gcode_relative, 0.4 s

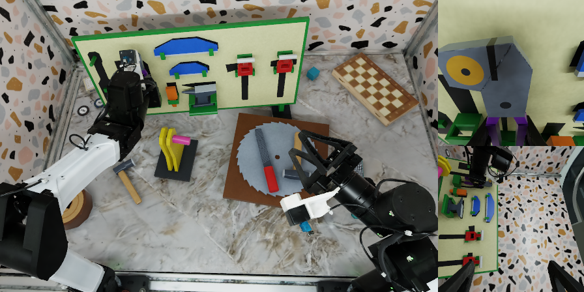R 235 -128 346, 69 72 9, -8 -6 100, 83. L 497 233 208, 92 10 -39, 10 -99 -1, 33. Camera -13 -21 860, 44 7 -90, 3 -100 -6

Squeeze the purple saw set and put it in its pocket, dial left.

T2 G91 G1 X-2.7 Y-0.6 Z-13.4 A0.2 B0.0 C0.0 S0.0
